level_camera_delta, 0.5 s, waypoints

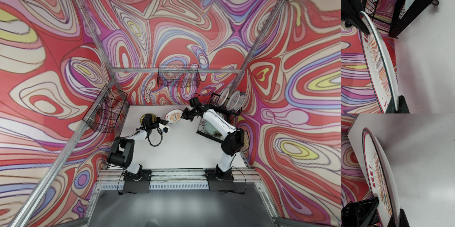R 97 664 512, -56 77 30, 70 63 -33, 6. L -28 705 492, 83 29 48, -7 90 -42, 5. Camera 892, 0 77 64, 100 0 0

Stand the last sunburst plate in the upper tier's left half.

R501500499500500500494 L496503493499502501519
